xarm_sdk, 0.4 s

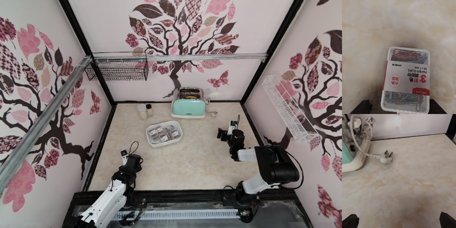R 390 -313 91, 92 -8 -39, -11 -99 -5, 93. L 189 322 22, 58 28 -77, 44 -90 0, 63. Camera -128 62 886, 65 0 -76, -2 -100 -1
right.set_servo_cartesian([390.0, -312.7, 91.1, -173.0, -66.9, -12.6])
right.set_gripper_position(850)
left.set_servo_cartesian([189.3, 322.2, 22.4, 179.8, -40.1, 25.9])
left.set_gripper_position(576)

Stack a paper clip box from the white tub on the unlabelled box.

right.set_servo_cartesian([390.1, -312.7, 91.2, -173.0, -66.9, -12.6])
left.set_servo_cartesian([176.7, 310.2, 76.0, 180.4, -38.7, 26.3])
left.set_gripper_position(757)
